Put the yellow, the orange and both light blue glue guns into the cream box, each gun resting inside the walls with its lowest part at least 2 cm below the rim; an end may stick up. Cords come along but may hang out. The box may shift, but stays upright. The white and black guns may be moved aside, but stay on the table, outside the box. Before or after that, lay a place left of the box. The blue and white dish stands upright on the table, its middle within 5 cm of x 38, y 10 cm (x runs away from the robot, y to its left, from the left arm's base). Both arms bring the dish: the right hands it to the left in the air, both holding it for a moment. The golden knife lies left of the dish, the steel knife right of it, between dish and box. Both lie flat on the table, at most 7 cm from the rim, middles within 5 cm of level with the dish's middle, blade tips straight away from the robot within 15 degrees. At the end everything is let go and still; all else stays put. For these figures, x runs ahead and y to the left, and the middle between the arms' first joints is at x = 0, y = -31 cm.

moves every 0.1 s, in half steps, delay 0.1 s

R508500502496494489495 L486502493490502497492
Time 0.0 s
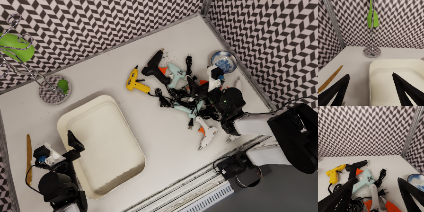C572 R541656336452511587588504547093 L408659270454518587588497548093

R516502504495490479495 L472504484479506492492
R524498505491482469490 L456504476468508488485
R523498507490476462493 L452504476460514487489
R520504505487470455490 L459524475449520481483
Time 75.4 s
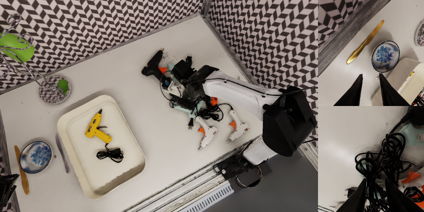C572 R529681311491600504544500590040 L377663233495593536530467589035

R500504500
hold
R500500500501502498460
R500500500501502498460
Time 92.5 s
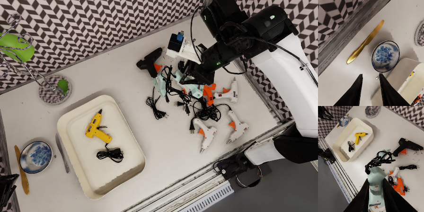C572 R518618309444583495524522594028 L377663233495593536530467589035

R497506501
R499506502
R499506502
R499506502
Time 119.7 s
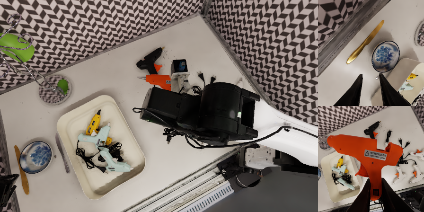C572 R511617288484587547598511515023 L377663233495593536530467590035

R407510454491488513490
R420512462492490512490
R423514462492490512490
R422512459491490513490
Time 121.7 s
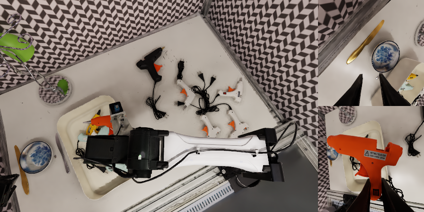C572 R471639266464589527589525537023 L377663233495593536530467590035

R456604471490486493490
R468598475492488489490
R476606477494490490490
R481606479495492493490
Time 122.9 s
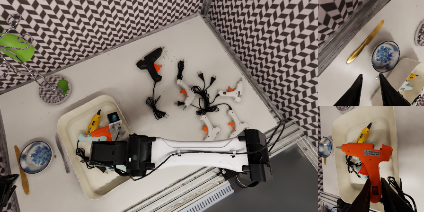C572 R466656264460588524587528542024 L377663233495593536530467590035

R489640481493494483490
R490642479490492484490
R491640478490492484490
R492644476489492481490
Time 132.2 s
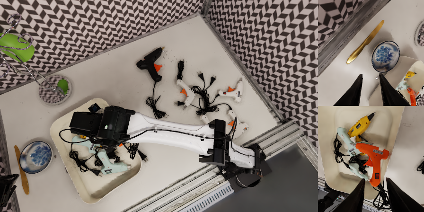C572 R463655270478597503572514568046 L377663233495593536530467590035

R497494501
R497494501
R497494501
R497494501
R497494501
R497494501
R497494501
R497494501
R497494501
R497496501
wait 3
R502518501496500498495
R503532499493498496495
R504544500491498496500
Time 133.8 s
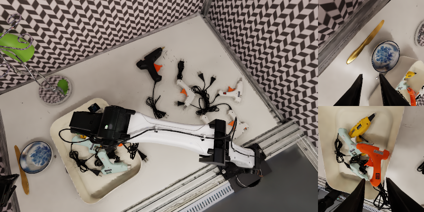C572 R463655270477597502572515568043 L377663233495593536530467590035

R504540500491496496500
R499532497494496499500
R496522496
R496524494
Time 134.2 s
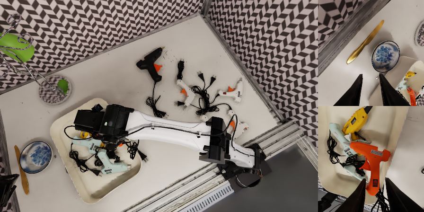C572 R463661270480598499572516567042 L377664233495593536530467590035

R496522496
R496520496
R497518496
R500520496
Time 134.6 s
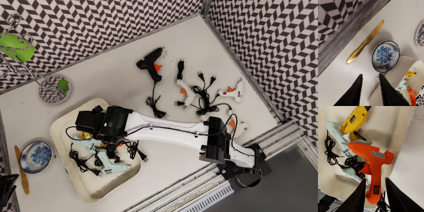C572 R462664270479598498572517568042 L377664233495593536530467590035

R500514496
R500508496
R502506496
R504506496
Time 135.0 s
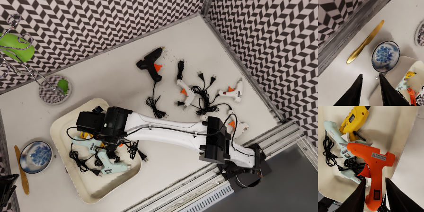C572 R462665270479598498572517568042 L377664233495593536530467590035

R504506496
R504504496
hold
hold
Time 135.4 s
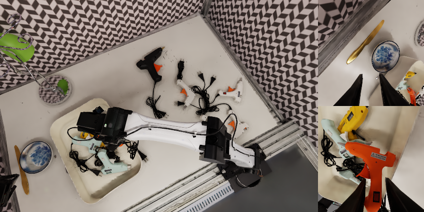C572 R462666270479598498572517568042 L377664233495593536530467590035

hold
hold
hold
hold
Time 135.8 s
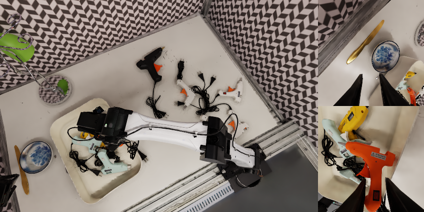C572 R462666270479598498572517568042 L377664233495593536530467590035

hold
R500502500501500498460
R500502500501500498460
R502502501501502498473
R503502504501502498473
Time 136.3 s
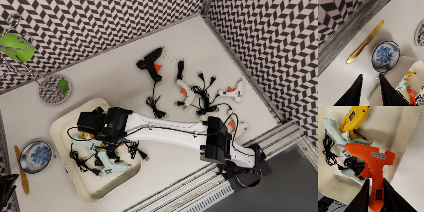C572 R462666270479598497571518568028 L377664233495593536530467590035

R503502504501502498473
R488486505500502504490
R474470507499502511490
R455472522500504518490
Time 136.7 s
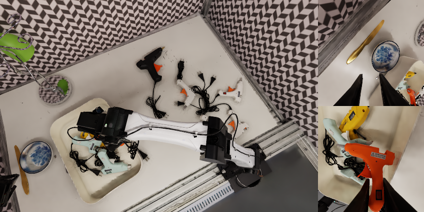C572 R462665270478598497571518568028 L377664233495593536530467590035

R443490534497504523490
R439522546496504521490
R433542554496502522490
R428548549496500525490
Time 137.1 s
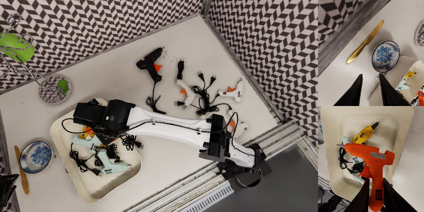C572 R456660275468595498571525566028 L377664233495593536530467590035

R430544541497498528490
R444536523497496523490
R455544513496496512490
R456548507496496504490
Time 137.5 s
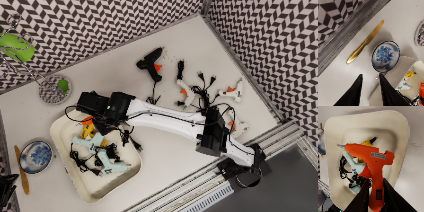C572 R451663283460592499570531564027 L377664233495593536530467590035

R459554502496496503490
R468564497496496498490
R480570495494496495490
R480560495495496497490
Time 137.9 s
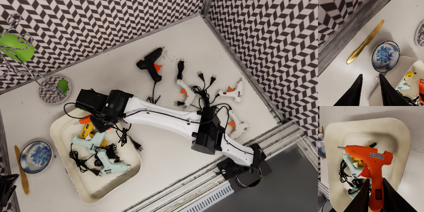C572 R448665285459591499570532564027 L377664233495593536530467590035

R480558495495496497490
R479554492495496497490
R480558490495496497490
R480562490496496496490
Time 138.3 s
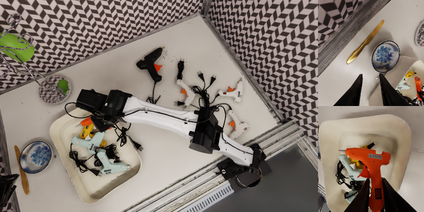C572 R448667286460592498570532564027 L377664233495593536530467590035

R484562487494496495490
R482558487496496496490
R485554486496496496490
R485552486495496497490
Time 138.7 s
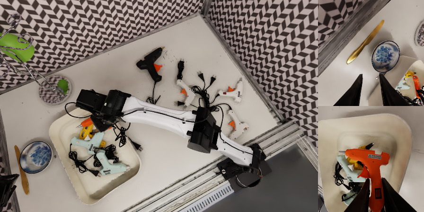C572 R447669286461592498570531564027 L377664233495593536530467590035

R484552487495496497490
R485550486495496497490
R486548488
R487542491
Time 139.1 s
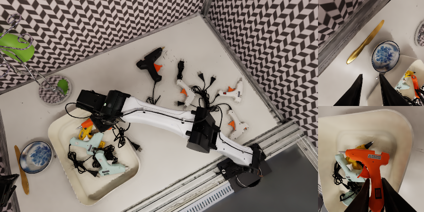C572 R447670285461592496570532564027 L377664233495593536530467590035

R487536494
R491530496
R494524499
R496524498
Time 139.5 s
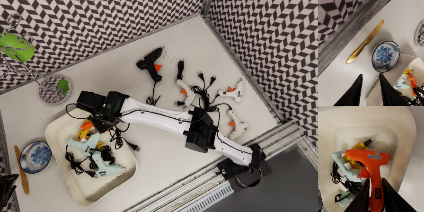C572 R446672284460592493569534564027 L377664233495593536530467590035

R498522499
R498524499
R505516503
R512510508
R521508513
R530504517
R540504522505500494490
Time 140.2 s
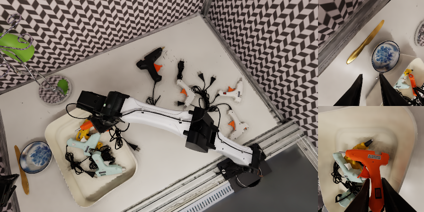C572 R446672284459591493568536564027 L377664233495593536530467590035

R549506527504500491490
R555508529504500491490
R561510535504500488490
R558510536504502487490
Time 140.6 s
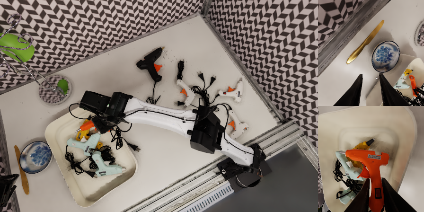C572 R446671283455589492565539565027 L377664233495593536530467590035

R561512539505504485490
R564512541504506482490
R568512543504506482490
R566512542505506480490
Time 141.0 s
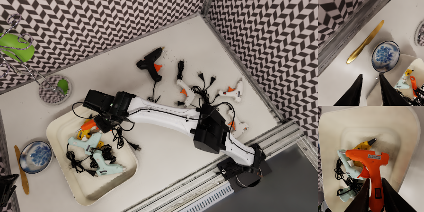C572 R448671284454588492563540566027 L377664233495593536530467590035

R567512540505508480490
R567512540504508479490
R571512542504508479490
R571514542504508479490
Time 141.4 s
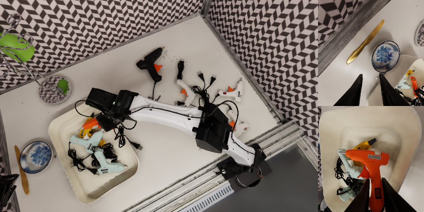C572 R449671285453588492563540567027 L377664233495593536530467590035

R568514538504508479490
R564514534504508479490
R558512531504508479490
R558512531504508479490
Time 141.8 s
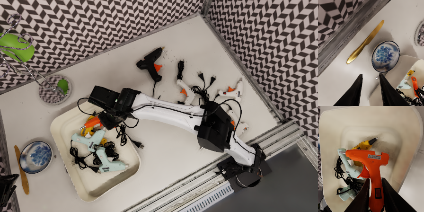C572 R451671287454588492563540566026 L377664233495593536530467590035

R558512531504508479490
R558512531504508479490
R554512527503506481490
R544512520502506483490
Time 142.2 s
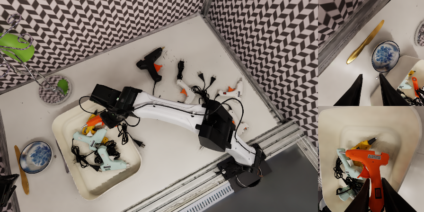C572 R453671289455589493565538566026 L377664233495593536530467590035

R534512508503504486490
R530512504502502487490
R528512503502502487490
R524512501501502489490
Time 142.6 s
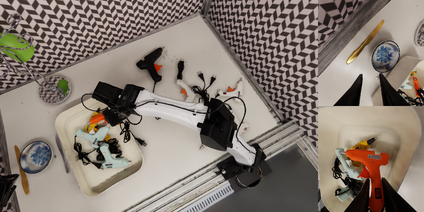C572 R455671290457590494566536566026 L377664233495593536530467590035

R522512500501502489490
R522512500499502488490
R522510500498502490490
R521512502498502490490
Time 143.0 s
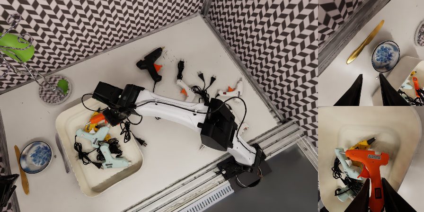C572 R455671291457590495566536566026 L377664233495593536530467590035

R514510498498502490490
R508510497498502490490
R504508496498502490490
R496506494500502491490
R486506493
R482504491
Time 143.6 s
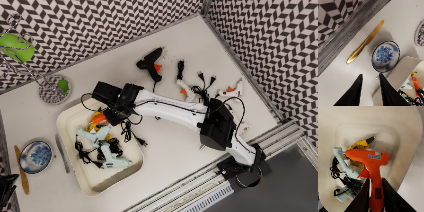C572 R456672291460592495568533565026 L377664233495593536530467590035

R483504489499500497518
R483504489500500500518
R484502492499500502516
R489510495
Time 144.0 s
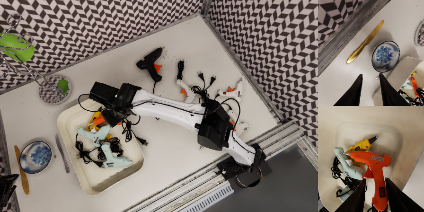C572 R455671290461592495568532566042 L377664233495593536530467590035

R489510495
R489510495
R492508494
R495506493
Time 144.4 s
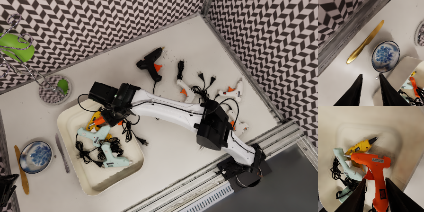C572 R455671291462592495569532565043 L377664233495593536530467590035

R497506492
R497506492
R497506492
R496504494
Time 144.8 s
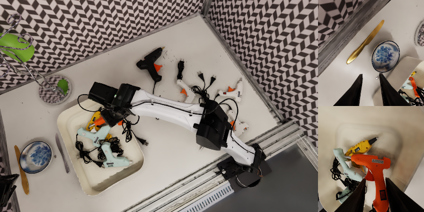C572 R455672291461592496569532565043 L377664233495593536530467590035

R498504495
R498504495
R500502496
R500502496
R511476496
R523450498
R539416497
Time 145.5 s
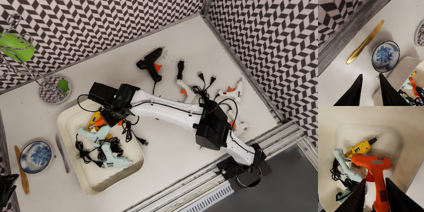C572 R455672291462592496569532565043 L377664233495593536530467590035

R554382496
R566352493
R551360496502500510500
R552350495504498515500
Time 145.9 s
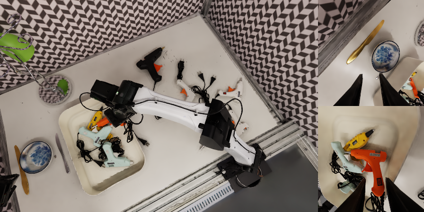C572 R462666289468595493572529564043 L377664233495593536530467590035

R546360489505498516500
R548366484505496516500
R533386487506496519500
R518410491506496519500
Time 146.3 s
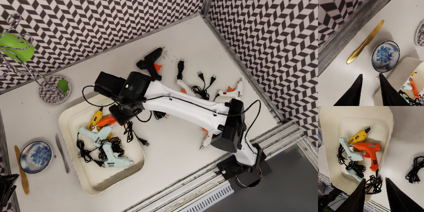C572 R469654288469595493572529563043 L377664233495593536530467590035

R509436496505496516500
R503448499504496513500
R501448498504496513500
R498446499505496516500
